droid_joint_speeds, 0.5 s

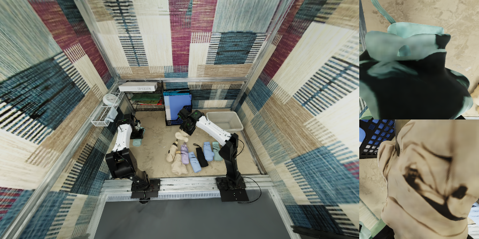R joints 44 119 122 -77 2 77, 333 10 190, 22 17 -96, -52 -81 -26, 54. L joints 15 89 78 -68 3 15, 309 379 155, 19 0 -98, 1 -100 0, 47. Camera -112 59 889, 63 -1 -78, -2 -100 -1

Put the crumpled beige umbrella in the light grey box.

[-0.26, -0.08, -0.11, -0.01, 0.02, 0.07, 0.55, 0.00, 0.00, 0.00, 0.00, 0.00, 0.00, 0.63]
